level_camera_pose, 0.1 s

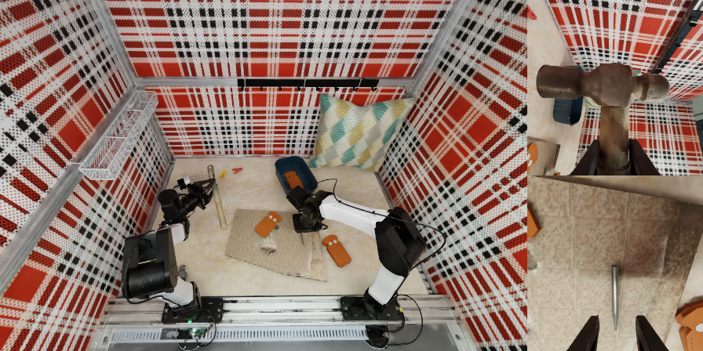R 171 815 403, 0 99 14, 100 -1 9, 30. L -190 663 515, 63 3 78, -2 -100 6, 22. Camera 884, 1 76 64, 100 -1 0
R543704351500599514600499509030 L453666379563503578498400506022

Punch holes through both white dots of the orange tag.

R542711353501600500599499510022 L453666379563503578498400506000
